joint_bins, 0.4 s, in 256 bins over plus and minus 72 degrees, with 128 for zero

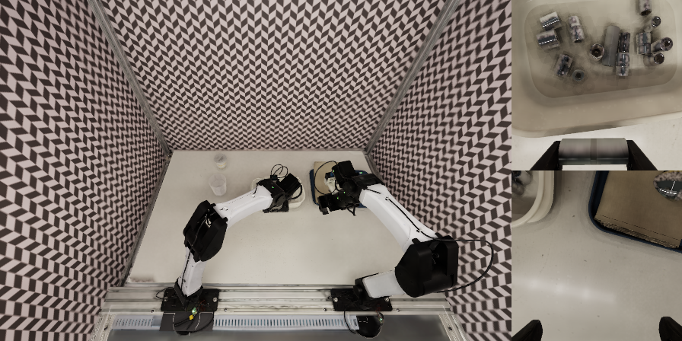R joints 13 84 70 -61 0 0, 302 -238 138, 24 5 -97, 22 -98 0, 89. L joints -49 116 95 -52 -15 -48, 331 -12 91, 38 -5 -93, 1 -100 6, 47. Camera -111 55 882, 63 1 -78, 0 -100 -2

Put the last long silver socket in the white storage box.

128 128 128 128 128 128 255 149 152 164 122 146 132 4
